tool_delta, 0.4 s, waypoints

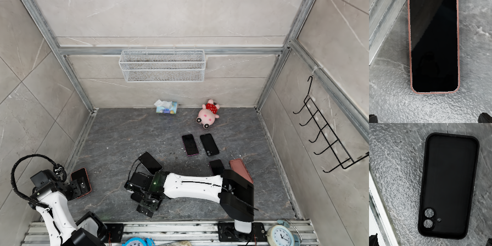R -149 798 230, -29 95 10, 33 0 94, 91. L -492 797 261, -21 91 36, 86 0 51, 91. Camera 888, 0 77 64, 100 0 0

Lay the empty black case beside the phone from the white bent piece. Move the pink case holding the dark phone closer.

R511519570498502507501 L497508570501500499501
